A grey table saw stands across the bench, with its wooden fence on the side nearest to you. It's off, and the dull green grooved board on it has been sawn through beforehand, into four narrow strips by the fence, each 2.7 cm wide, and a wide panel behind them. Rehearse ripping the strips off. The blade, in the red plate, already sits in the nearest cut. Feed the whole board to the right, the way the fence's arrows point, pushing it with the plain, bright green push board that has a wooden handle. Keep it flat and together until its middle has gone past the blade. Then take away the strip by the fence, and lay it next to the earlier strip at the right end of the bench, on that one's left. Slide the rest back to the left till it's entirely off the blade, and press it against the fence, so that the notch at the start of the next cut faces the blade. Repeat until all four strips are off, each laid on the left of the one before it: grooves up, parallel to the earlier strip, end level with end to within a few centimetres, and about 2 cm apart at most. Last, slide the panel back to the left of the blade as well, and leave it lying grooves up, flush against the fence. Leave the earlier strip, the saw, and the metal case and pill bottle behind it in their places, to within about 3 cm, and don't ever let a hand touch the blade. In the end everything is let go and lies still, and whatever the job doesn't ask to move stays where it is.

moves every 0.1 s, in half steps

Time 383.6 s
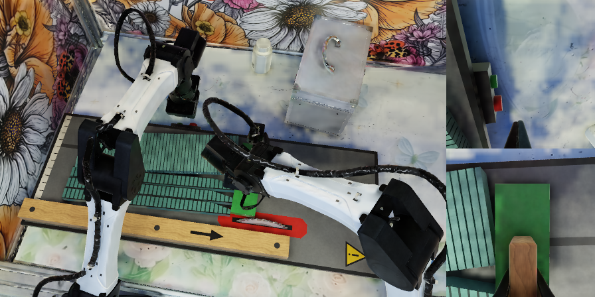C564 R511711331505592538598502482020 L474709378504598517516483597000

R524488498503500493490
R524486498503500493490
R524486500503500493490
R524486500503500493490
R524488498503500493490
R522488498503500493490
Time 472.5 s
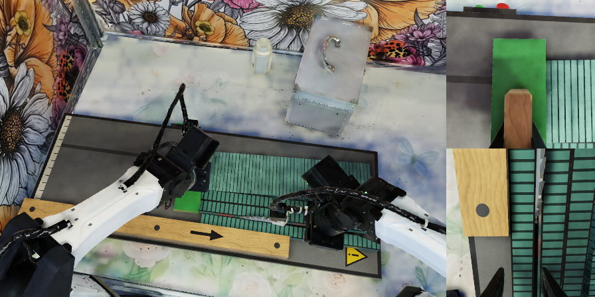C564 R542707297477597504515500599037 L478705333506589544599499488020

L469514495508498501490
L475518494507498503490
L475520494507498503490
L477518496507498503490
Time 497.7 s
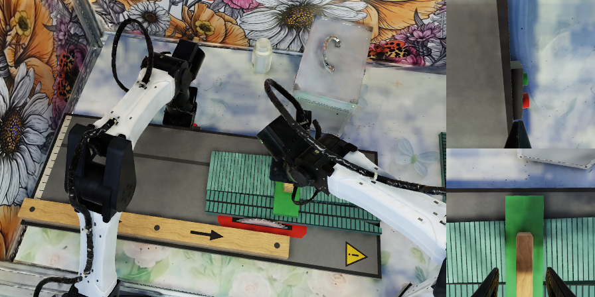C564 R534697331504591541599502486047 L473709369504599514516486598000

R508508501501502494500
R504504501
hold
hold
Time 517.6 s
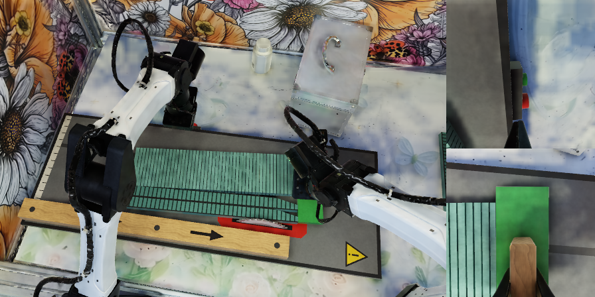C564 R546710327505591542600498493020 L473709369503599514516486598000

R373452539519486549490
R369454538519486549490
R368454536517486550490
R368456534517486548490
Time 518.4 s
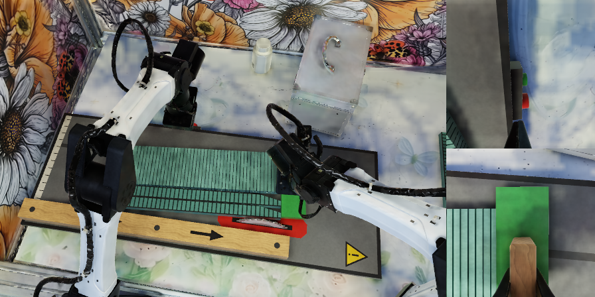C564 R537709330501590544600502493020 L473709369503599514516486598000

R370458525512488545490
R372460523512488543490
R374460523510488543490
R376460520509488541490
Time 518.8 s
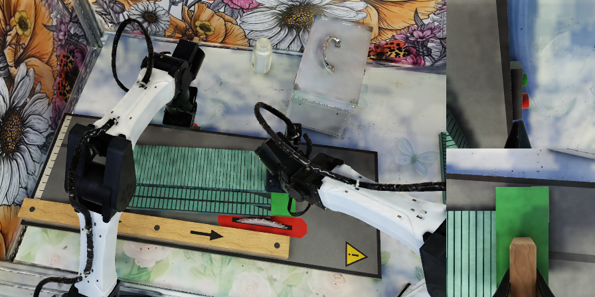C564 R531709331500589545600503493020 L473709369503599514516486598000

R375460518509488541490
R377460516509488541490
R377462514509488541490
R379462514509488541490
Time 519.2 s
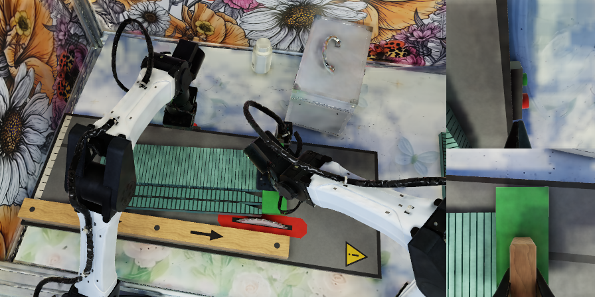C564 R526709332500589545600504493020 L473709369503599514516486598000

R379462514509488539490
R377462514509488541490
R377460514509488541490
R376460512509488541490
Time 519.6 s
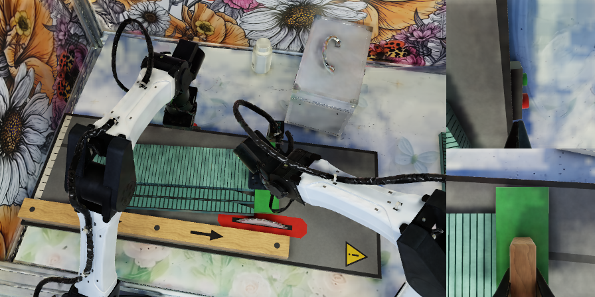C564 R522709333499589545600504493020 L473709369503599514516486598000

R374462512509488541490
R374462512509488541490
R378460512509488541490
R380460511507488539490
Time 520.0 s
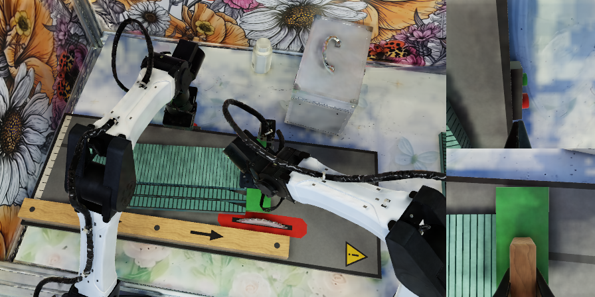C564 R517709334499589545600505493020 L473709369503599514516486598000

R382460509507488539490
R384462509507488539490
R384462509509490541490
R384462509509488541490
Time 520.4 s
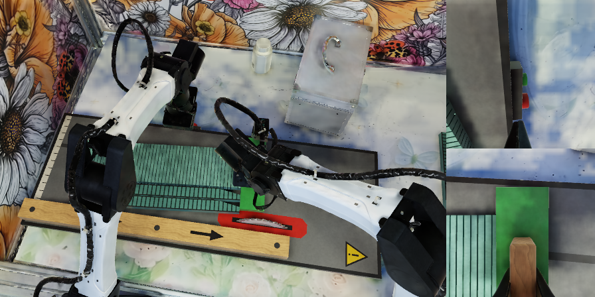C564 R514708334499589545600505493020 L473709369503599514516486598000

R382462509509488541490
R380462509509488541490
R379462507509488541490
R379462507507488541490
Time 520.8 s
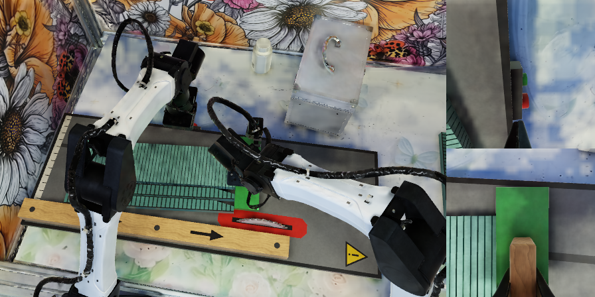C564 R511708335499589545600505493020 L473709369503599514516486598000

R379462507507488541490
R379462506507488541490
R379462506507490541490
R379464506507490541490
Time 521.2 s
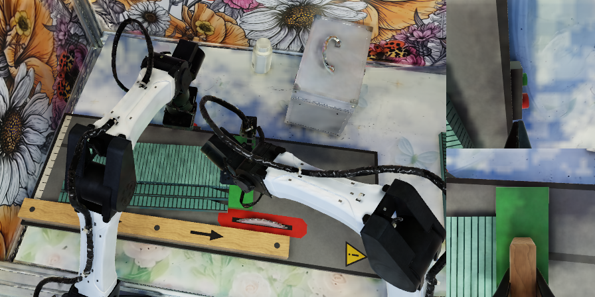C564 R507708336499589545600505492020 L473709369503599514516486598000

R387464504507488541490
R395464503509488539490
R429478499505492528490
R453488496501494516490
R457490496501494514490
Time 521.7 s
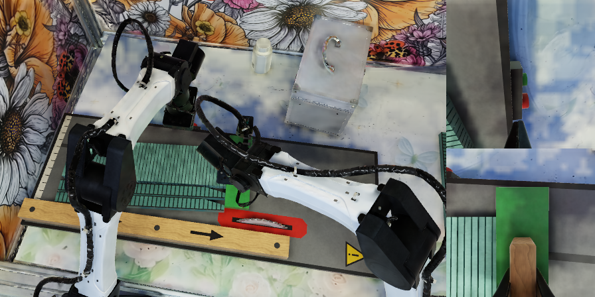C564 R506708336499589545600505492020 L473709369503599514516486598000

R474496492497494509490
R488500488496496503490
R498504486496496499490
R507508484495496495490
R509510484493496493490
R515510483493496493490
R521510482492496491490
R527512479492496491490
R533512478492496489490
R539512477492496487490
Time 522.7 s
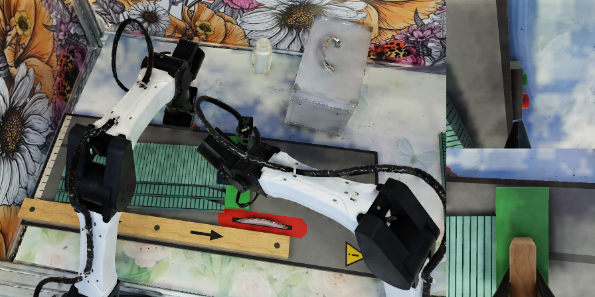C564 R506709335499589545600505492020 L473709369503599514516486598000

R541508478492496487490
R541506478492498487490
R541502480492498487490
R540500483494498487490
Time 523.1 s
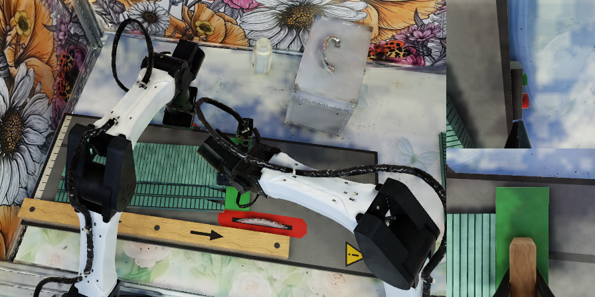C564 R506710335498590544600505493020 L473709369503599514516486598000

R540500483494498487490
R540500483494498487490
R542500482494498487490
R537500481494498487490
R532500484494496487490
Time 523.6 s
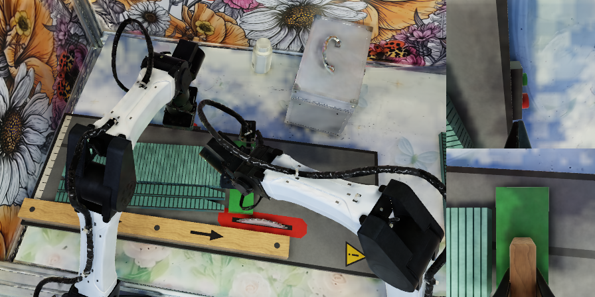C564 R508710333501591542600503493020 L473709369503599514516486598000

R521498492496498491490
R512498498
R506498501
R502498502
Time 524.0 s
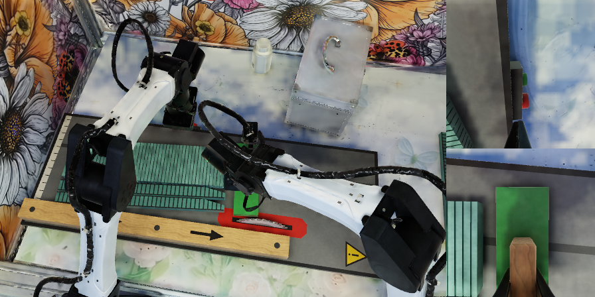C564 R510710332503591541600500494020 L473709369503599514516486598000

R501498504
R501498504
R501496504
R501498504
R498498502
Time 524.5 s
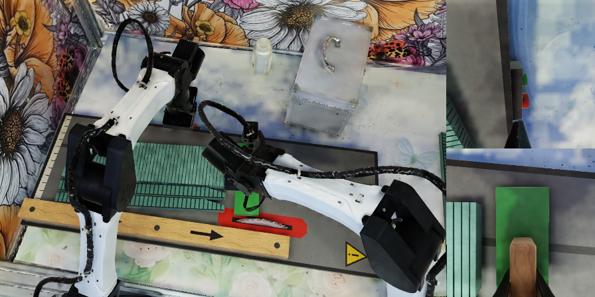C564 R511710332503591541600499494020 L473709369503599514516486598000

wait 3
R500502502
R504506501
R504506501500500502529
R502506502500500502529
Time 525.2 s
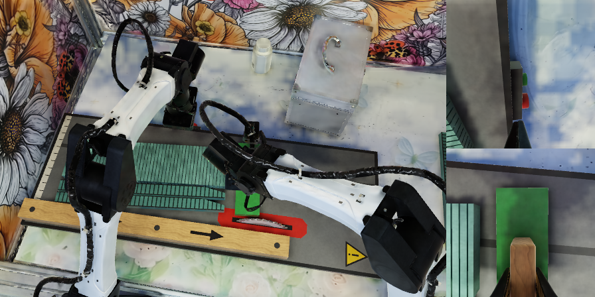C564 R511709333503591542600500493035 L473709369503599514516486598000

R500504502500498502524
R501516496
R504528491491498496500
R506534487491498494500
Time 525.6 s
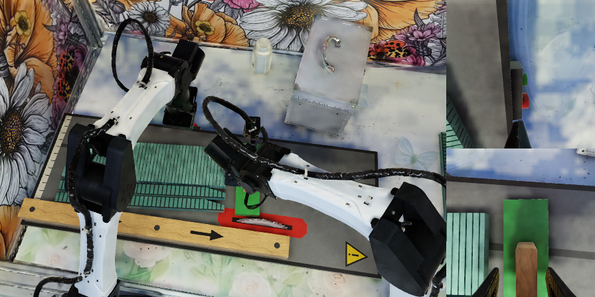C564 R510706334501589546600503493047 L473709369503599514516486598000

R506532487491498494500
R506532487491498494500
R502528489491498496500
R501524492491500497500
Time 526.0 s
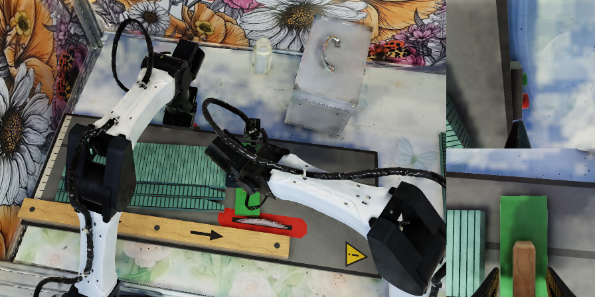C564 R511708333502590544600501494047 L473709369503599514516486598000

R506494489491500496500
R512460486493500495500
R508424490497498496500
R502396498500496502500
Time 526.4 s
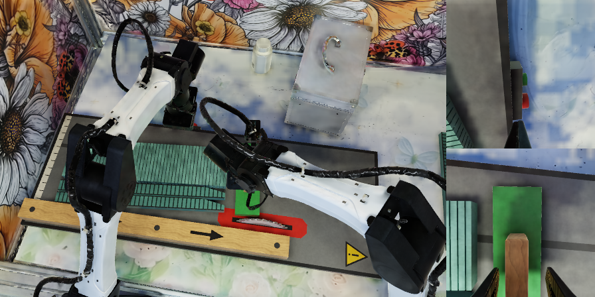C564 R512707332505592539600497495047 L473709369503599514516486598000

R498396498503494504500
R518410489503480506490
R537424477503468506490
R557444465501456504493
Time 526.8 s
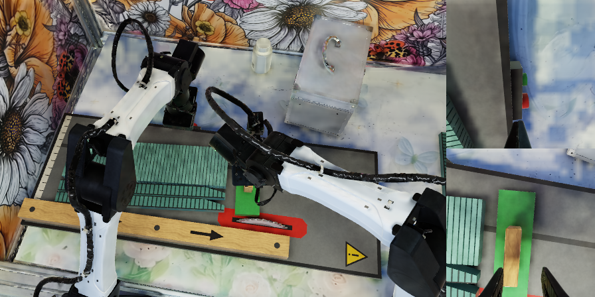C564 R516698329502592538600497504038 L473709369503599514516486598000

R563458464501450504500
R560472463501446504500 L482492493502500498500
R558478463501442504500 L467486486504502497500
R554478464501442506500 L444482471
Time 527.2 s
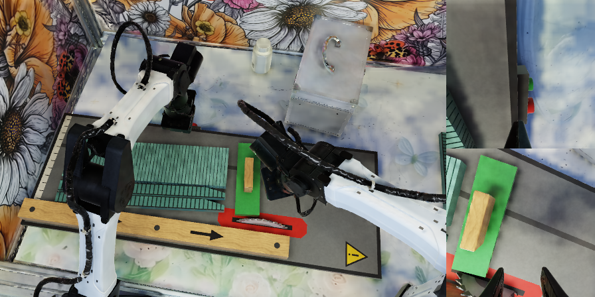C564 R530697322495594533596496527037 L470711367503599512516487598000

R552476462501440506500 L431470466504502497500
R552478460499440506500 L432466470504502497500
R553484456496438503500 L440472470
R557486453496438503500 L464500480
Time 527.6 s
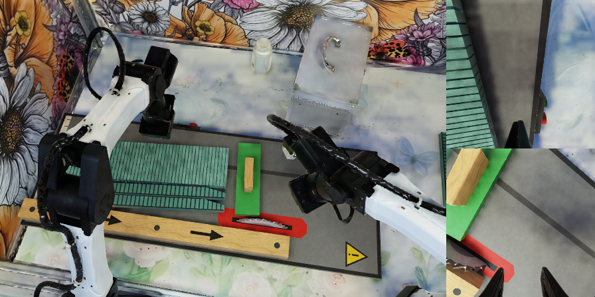C564 R541696316487595527586497550037 L459708362502599512514487598000

R560490449496438501500 L483522487499504496500
R563490444496438503500 L499532496
R559488445496440503500 L502532498499504496500
R539488456499450504500 L502528498
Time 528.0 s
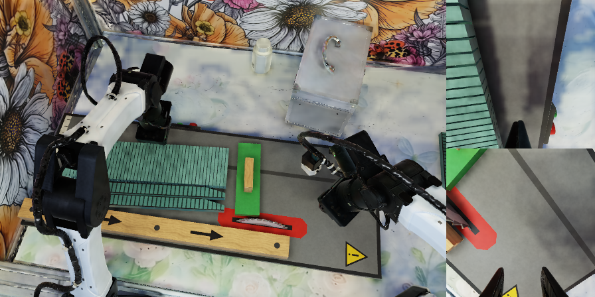C564 R553697310483596520572498569037 L457711361502599512515488598000

R528490462499456504500 L501520492496502499500
R524492465499460504500 L500516488494502499500
R525492467499464504500 L497516482490502500500
R523488471501470504500 L498516478490502500500
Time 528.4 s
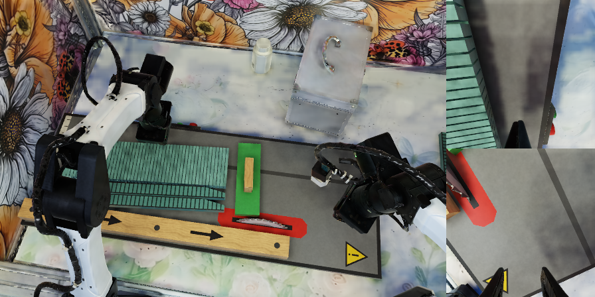C564 R559697306480597515560499580037 L457712361502599513515487598000

R514488475501474506500 L498516478488502500500
R509488482501478506500 L498518476488502500500
R510490486501484506500 L497516474488502500500
R508490488503486506500 L498516476487502498500
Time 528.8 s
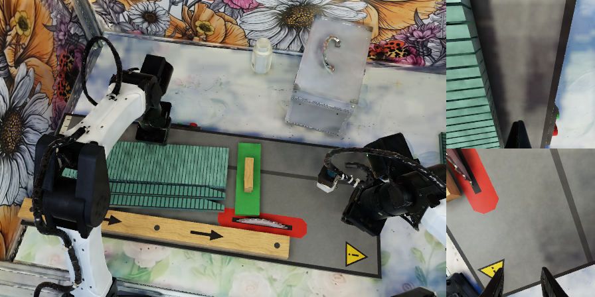C564 R562697305479597513553500585037 L457712360502599511515489598000

R508490488503488506500 L497516474487502498500
R508490488503488506500 L497516474486502499500
R504490491503490506500 L495516474488502500500
R501490492503492506500 L496516478488502500500
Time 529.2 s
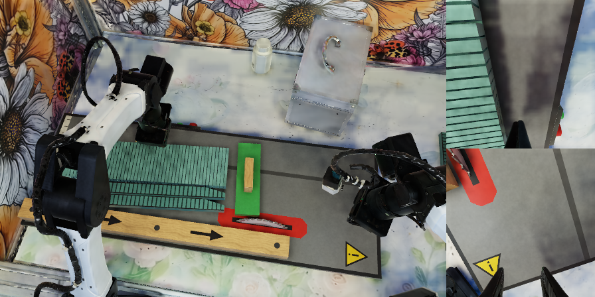C564 R565697304479597513550499587037 L457712359502600509515490598000

R494490491503494506500 L496516480490502500500
R492488491503496506500 L497516482490502500500
R492488491501498506500 L497516482492502499500
R492488491501498506500 L497514484492502499500
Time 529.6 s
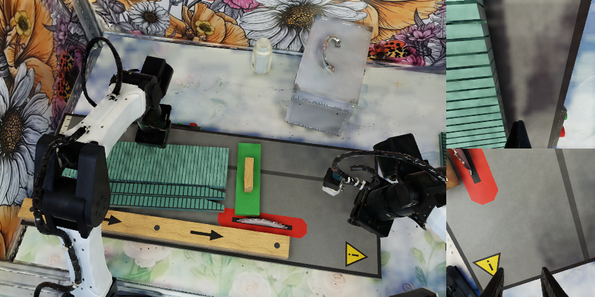C564 R565697304479597513548499588037 L457713357502600507516492598000

R493490493 L498512488494500499500
R495492497 L499506496
R496496499
hold
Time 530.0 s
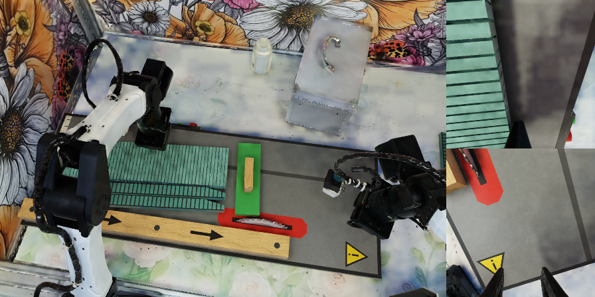C564 R564696303477596512548500588037 L457714356502600505516494599000

hold
R501498504
R501498504
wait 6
L495500483492500501500
L494500465484500503500
L491498449478500504500
L488496433472500505500
L484494420467500506500
L481494408461502507500
L479492396455502510500
L477488382451502511500
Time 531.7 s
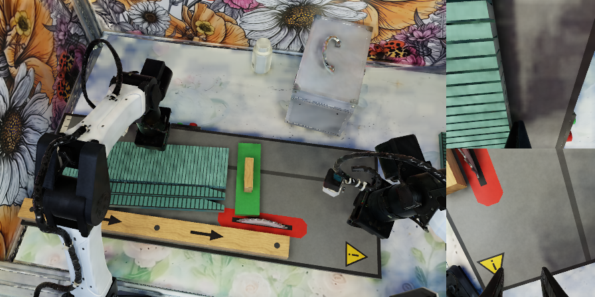C564 R564696303476596513548500588037 L457714356503600505516495599000

L476488380449502511500
L476488378449502511500
L476488378449502511500
L478486376447502512500
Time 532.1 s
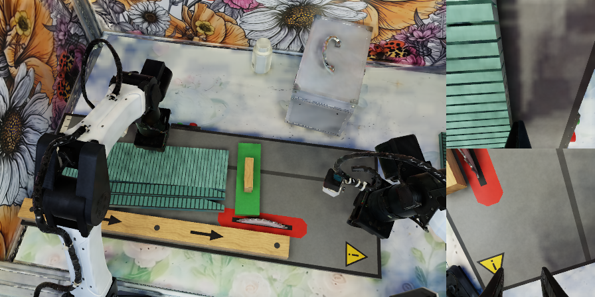C564 R564696303476596513548500588037 L457714355503600503516497599000

L477486372445502512500
L476484368443502512500
L476484366443502512500
L476484364443502512500
